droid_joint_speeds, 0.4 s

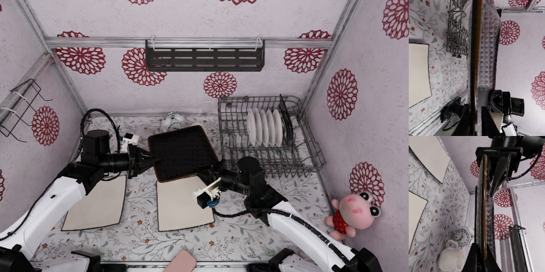R joints 32 64 39 12 -32 -84, 258 -37 268, 43 88 -20, 28 8 96, 8. L joints -13 73 55 -16 54 -65, 296 99 272, 31 -90 -32, 15 -29 94, 15. Camera -112 -56 896, 63 0 -78, 0 -100 0

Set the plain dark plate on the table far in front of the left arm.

[0.00, 0.00, 0.00, 0.00, 0.00, 0.00, 1.00, 0.00, 0.00, 0.00, -0.01, 0.01, 0.01, 1.00]
